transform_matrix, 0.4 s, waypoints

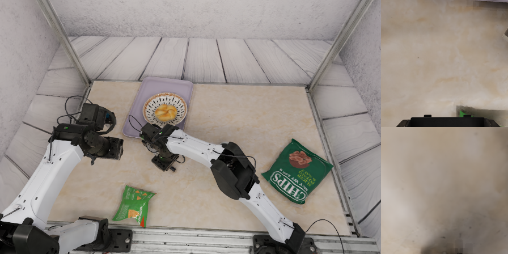R 287 115 15, 7 9 -99, 82 -58 0, 26. L 257 285 173, 33 -2 -94, -7 -100 0, 55. Camera -96 -1 867, 55 3 -83, 4 -100 0
right matrix: 0.573 0.816 0.068 0.287 0.811 -0.577 0.094 0.115 0.116 0.001 -0.993 0.015; gripper: 0.026
left matrix: 0.943 -0.067 0.327 0.257 -0.064 -0.998 -0.022 0.285 0.328 0.000 -0.945 0.173; gripper: 0.055

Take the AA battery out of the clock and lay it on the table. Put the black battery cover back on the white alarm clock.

right matrix: 0.572 0.812 0.118 0.295 0.797 -0.584 0.156 0.117 0.195 0.005 -0.981 0.074
left gripper: 0.045
